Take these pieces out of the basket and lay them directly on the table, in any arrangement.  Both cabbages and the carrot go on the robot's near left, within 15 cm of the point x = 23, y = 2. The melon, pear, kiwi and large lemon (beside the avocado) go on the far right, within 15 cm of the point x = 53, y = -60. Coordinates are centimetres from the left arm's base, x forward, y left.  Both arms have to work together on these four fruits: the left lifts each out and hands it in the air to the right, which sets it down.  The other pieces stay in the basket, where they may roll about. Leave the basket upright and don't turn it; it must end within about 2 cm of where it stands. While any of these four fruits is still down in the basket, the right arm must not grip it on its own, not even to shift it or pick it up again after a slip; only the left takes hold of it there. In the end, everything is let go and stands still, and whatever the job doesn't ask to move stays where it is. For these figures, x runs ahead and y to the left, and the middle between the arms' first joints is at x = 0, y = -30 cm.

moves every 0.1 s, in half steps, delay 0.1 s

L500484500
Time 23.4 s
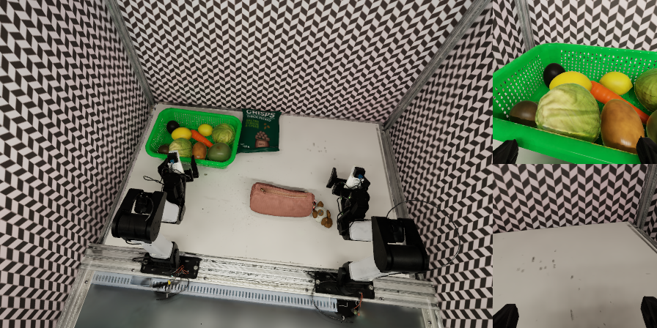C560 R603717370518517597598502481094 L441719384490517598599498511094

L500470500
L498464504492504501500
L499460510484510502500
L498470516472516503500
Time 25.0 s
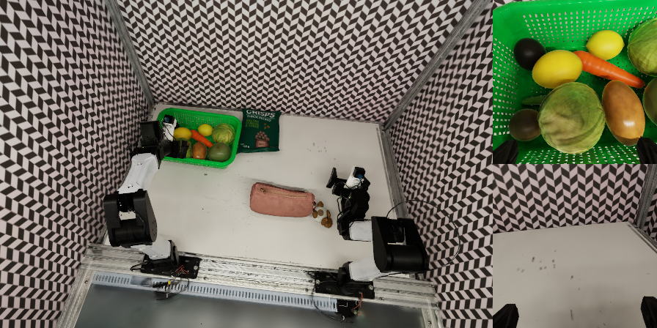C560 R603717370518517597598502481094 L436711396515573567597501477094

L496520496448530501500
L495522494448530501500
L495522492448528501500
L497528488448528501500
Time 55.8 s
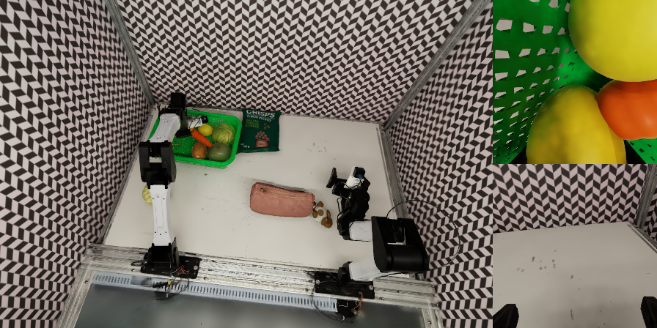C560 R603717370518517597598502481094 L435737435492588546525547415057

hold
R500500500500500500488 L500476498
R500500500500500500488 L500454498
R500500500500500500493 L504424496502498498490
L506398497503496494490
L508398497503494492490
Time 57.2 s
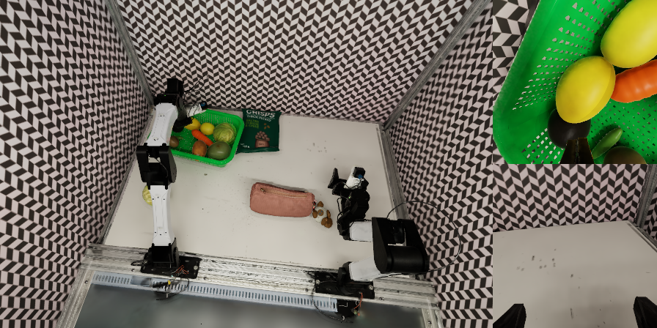C560 R603717370518518597598502481082 L439720433499589546538543418000

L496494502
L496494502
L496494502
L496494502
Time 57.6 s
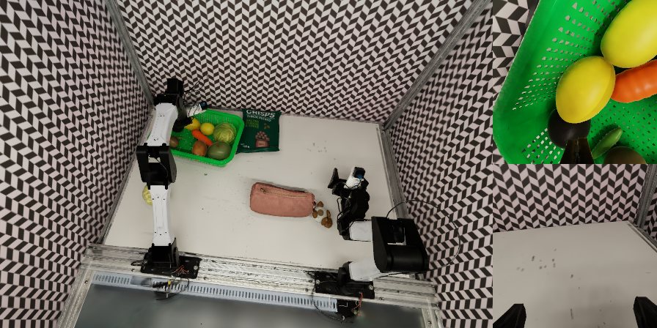C560 R603717370518517597598502481082 L439720433499589546538543418000

L496494502
L496494502
L496496500
L498502498
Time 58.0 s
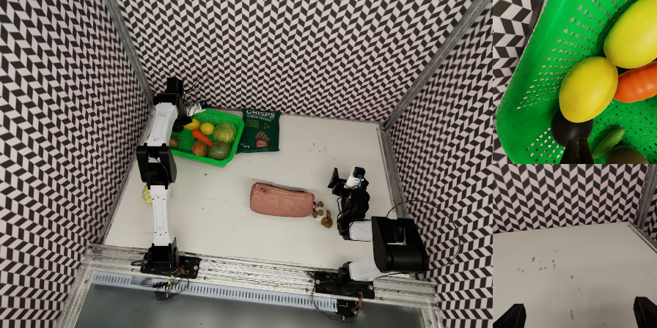C560 R603717370518517597598502481082 L439718434499588547538544419000

L498506498
L498506498
L500504498
L500504500
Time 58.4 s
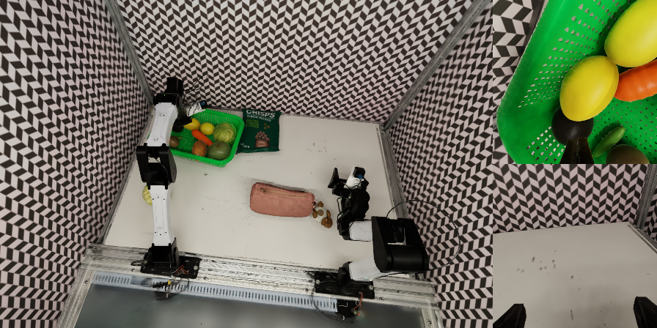C560 R603717370518517597598502481082 L439718434498588547538544419000

L500504500
L487508487492506501500
L475512474486512503500
L457518456478522504500
L452526442472528505500
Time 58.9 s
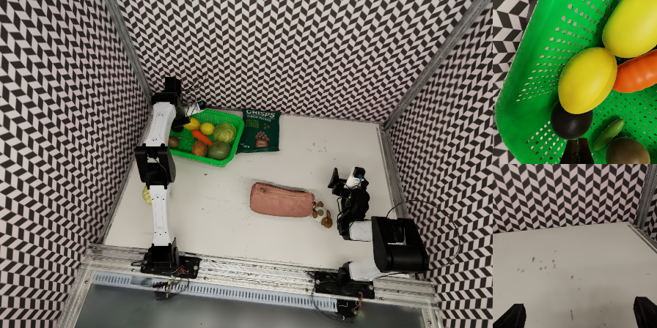C560 R603717370518517597598502481082 L436718432498590544536542417000

L451530433468534505500
L453528428468540505500
L458528424466542503500
L458528422466544503500
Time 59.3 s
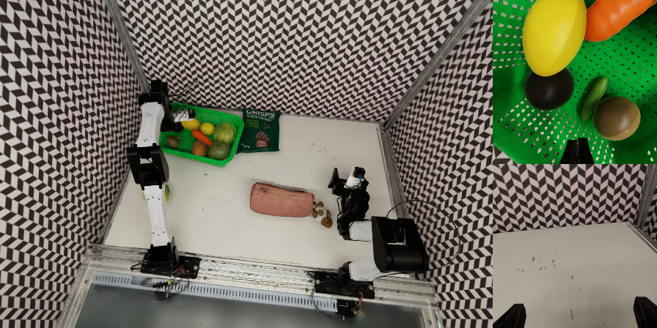C560 R603717370518517597598502481082 L425721423499595532523531408000

L470526421466540501500
L480526420468536501500
L498524422472530499500
L508522423476524498500
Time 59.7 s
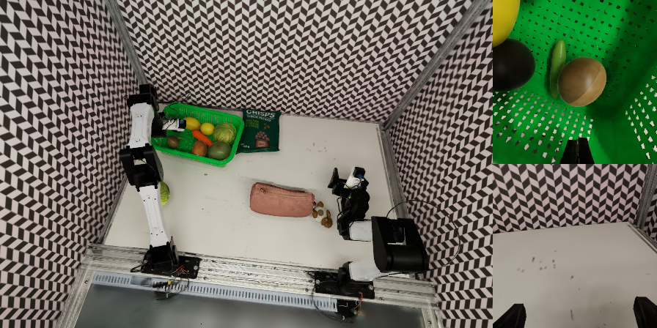C560 R603717370518517597598502481082 L418725414500598518507518402000

L513500430486516497500
L511474445498510498500
L506460457506506499500
L504464463508504499500
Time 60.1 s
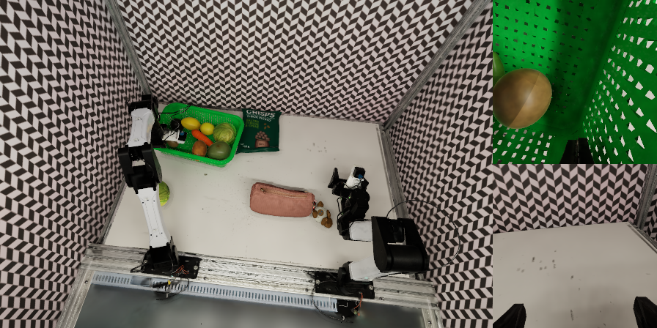C560 R603717370518517597598502481082 L419730404502600507500507400000

L504474461
L506484459
L506486457
L506488457
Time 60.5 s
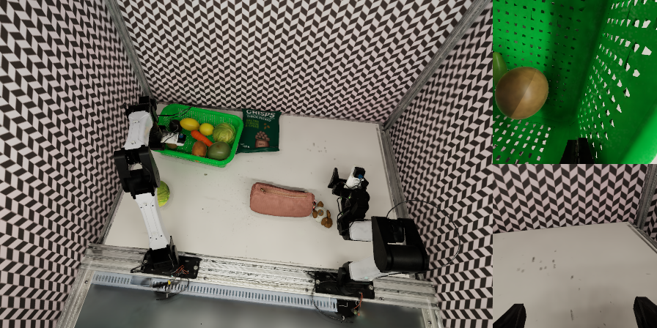C560 R603717370518517597598502481082 L419728400501599511499511401000

L506488459
L506488459
L507490467
L505490471
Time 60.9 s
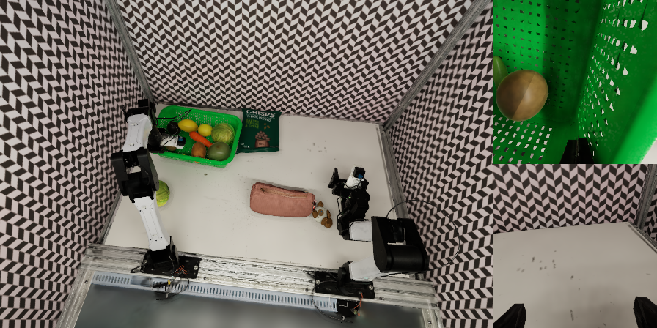C560 R603717370518517597598502481082 L419727397501599512499512401000

L505482487
L504476500
L503458510502500496500
L504452520506500495500
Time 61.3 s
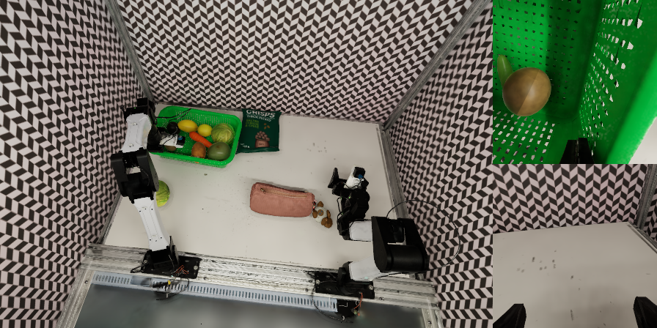C560 R603717370518517597598502481082 L419724398500599514499514401000

L505460514503502494500
L509464509503502492500
L510482499499502492500
L511496491495502492500
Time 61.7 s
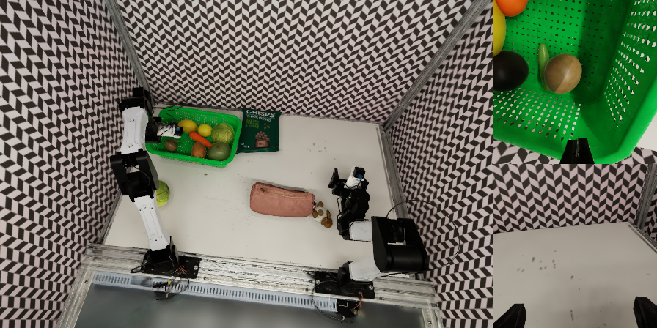C560 R603717370518517597598502481082 L418715403500598521499521402000

L513508487493502493500
L513508489493502493500
L511508491495502492500
L511508493495502492500
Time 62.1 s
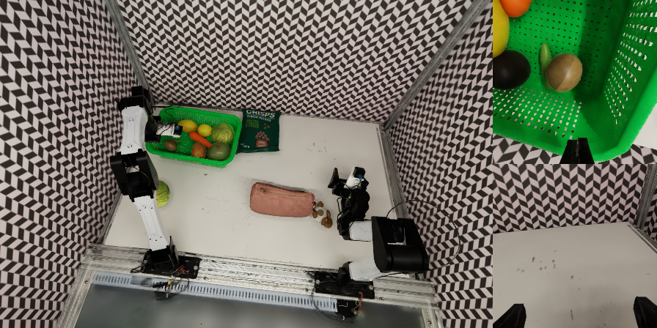C560 R603717370518517597598502481082 L418714403500598521499521402000

L509508493495502494500
L506506495
L504504498
hold
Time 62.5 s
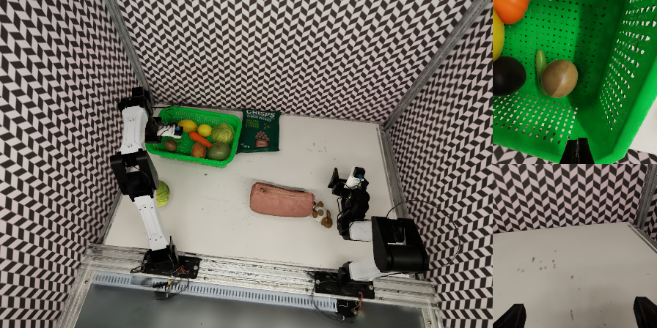C560 R603717370518517597598502481082 L419715402503598518499518402000

hold
hold
L515496525510504501540
L531494547520508500540
L547494570530514501540
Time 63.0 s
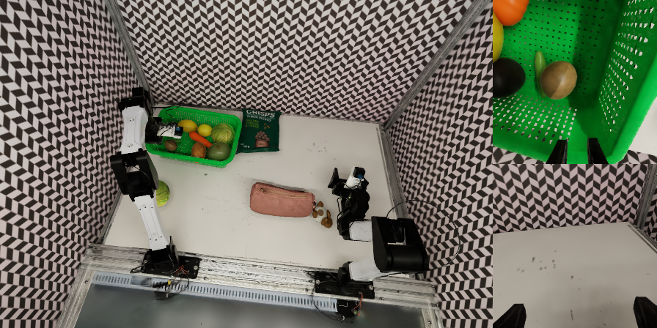C560 R603717370518517597598502481082 L419715402504598519499519402027

L559496585536516500531
L556498579532516501523
L550502575532514501508
L541506572530512501500
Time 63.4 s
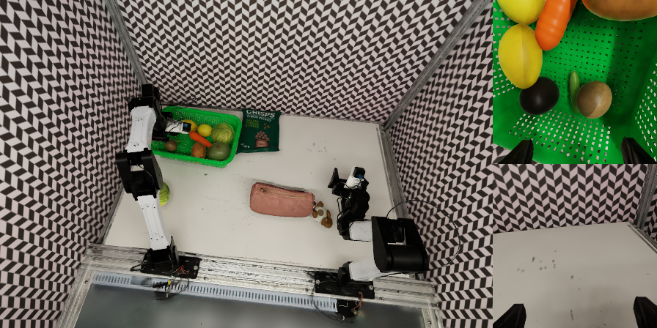C560 R603717370518517597598502481082 L427715412505594532491533406070

L539512566528510501500
L532512559524510502500
L522510542518506500500
L521514534516506500500
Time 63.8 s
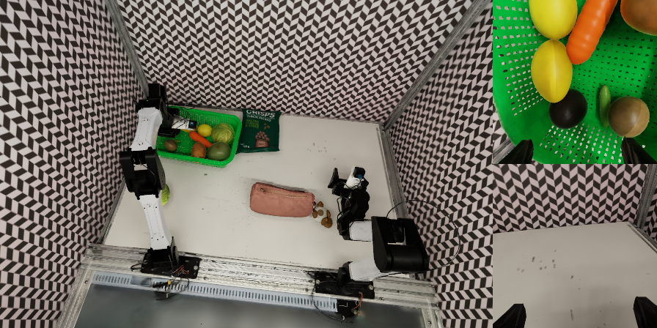C560 R603717370518517597598502481082 L432715420507590543487543411070

L519520528512504501500
L517522526512504501500
L519516526512504501500
L516516524512504501500
